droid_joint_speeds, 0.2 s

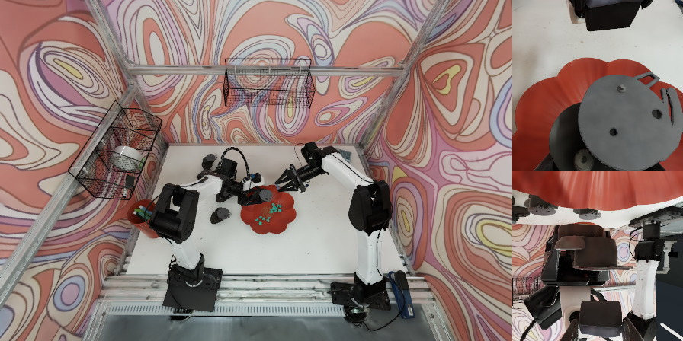R joints 24 124 107 -69 -66 95, 329 13 191, -35 85 -41, -93 -38 0, 30. L joints -13 97 56 -22 54 53, 320 91 116, 8 -85 -53, -99 -14 7, 56. Camera -143 55 895, 61 7 -79, 10 -99 0

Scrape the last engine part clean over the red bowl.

[0.00, 0.00, 0.01, -0.03, 0.01, -0.03, 1.00, 0.04, -0.03, -0.01, 0.00, -0.01, 0.03, 0.84]
